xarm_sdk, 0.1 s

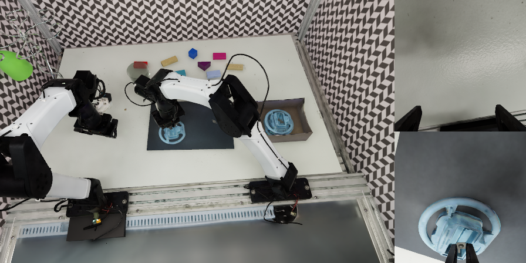R 264 51 42, -2 -1 -100, 45 -89 0, 8. L 217 281 103, -1 0 -100, -26 -97 0, 83. Camera -182 -31 836, 46 -1 -89, -7 -100 -2
right.set_servo_cartesian([263.8, 51.1, 42.1, 179.9, 1.6, 26.5])
right.set_gripper_position(73)
left.set_servo_cartesian([217.4, 280.5, 103.0, 179.8, 0.5, -15.0])
left.set_gripper_position(760)

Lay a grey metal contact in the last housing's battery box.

right.set_servo_cartesian([265.6, 51.2, 43.2, 179.5, 1.1, 26.7])
right.set_gripper_position(16)
left.set_servo_cartesian([217.1, 280.4, 102.9, 179.8, 0.6, -15.0])
left.set_gripper_position(762)
